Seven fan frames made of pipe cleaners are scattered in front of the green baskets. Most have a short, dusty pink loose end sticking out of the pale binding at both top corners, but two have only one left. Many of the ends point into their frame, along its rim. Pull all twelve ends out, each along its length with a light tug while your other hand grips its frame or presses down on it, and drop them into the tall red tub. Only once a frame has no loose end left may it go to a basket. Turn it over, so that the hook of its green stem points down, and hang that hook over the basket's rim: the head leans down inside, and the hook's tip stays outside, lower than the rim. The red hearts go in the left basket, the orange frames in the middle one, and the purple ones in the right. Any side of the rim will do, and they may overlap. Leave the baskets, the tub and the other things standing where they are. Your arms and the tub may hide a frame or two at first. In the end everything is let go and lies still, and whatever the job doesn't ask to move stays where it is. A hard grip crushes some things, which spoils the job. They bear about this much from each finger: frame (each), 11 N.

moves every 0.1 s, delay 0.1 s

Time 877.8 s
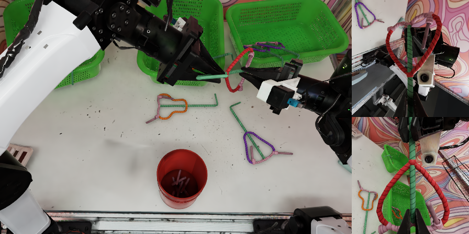C563 R535604329413512548521421558007 L522588314588543480548416526007

hold
hold
L500499499500500500508
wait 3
R500500500500500500519
R500500500500500500519
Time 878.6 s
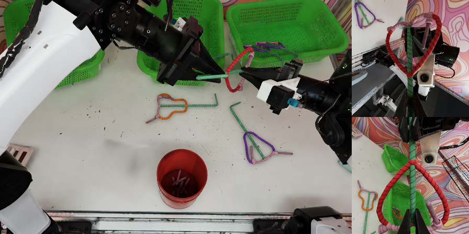C563 R535604329413512548521421558011 L522588314588543480548416526006

R500501500500500500511
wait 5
R504501497
R508501495
R515500491
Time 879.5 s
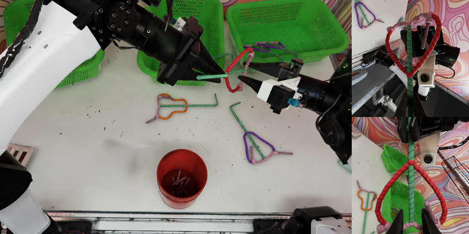C563 R536604329413512549521421557025 L522588314588543480548416526006

R518499486
R518500483
R515502483499497500500
R515498481501497497500 L500500500501499501500
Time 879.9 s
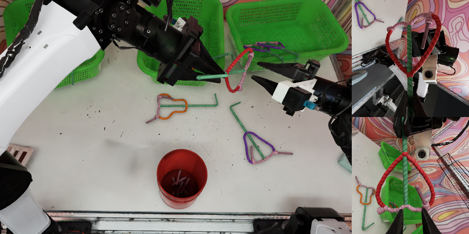C563 R542602328415511551523420555025 L522588314588543480548416526006

R517494479504498495500
R511488480509499491500 L501500500501498502500
R503485482512500488500
R499489484512501485500 L502500498502498502500
